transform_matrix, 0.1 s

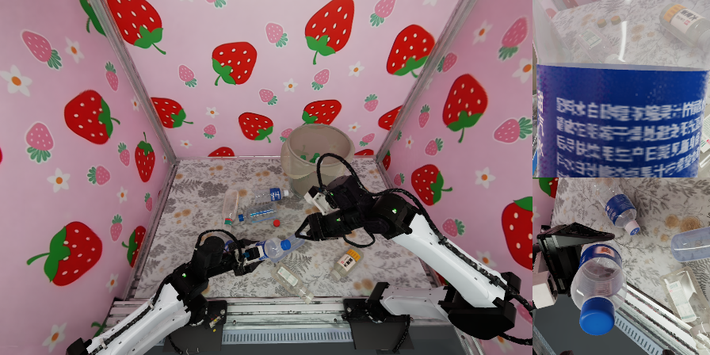R 151 -48 303, 8 66 -75, 28 -73 -62, 52. L 152 92 168, 41 -83 -39, -89 -27 -35, 56. Camera -118 62 883, 64 0 -77, -1 -100 -1
right matrix: 0.956 0.282 0.076 0.151 0.164 -0.732 0.661 -0.048 0.242 -0.620 -0.747 0.303; gripper: 0.052
left matrix: -0.185 -0.895 0.407 0.152 -0.495 -0.273 -0.825 0.092 0.849 -0.354 -0.392 0.168; gripper: 0.056

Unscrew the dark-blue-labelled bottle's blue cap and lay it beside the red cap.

right matrix: 0.966 0.251 0.064 0.143 0.139 -0.712 0.688 -0.042 0.219 -0.656 -0.723 0.305
left gripper: 0.053
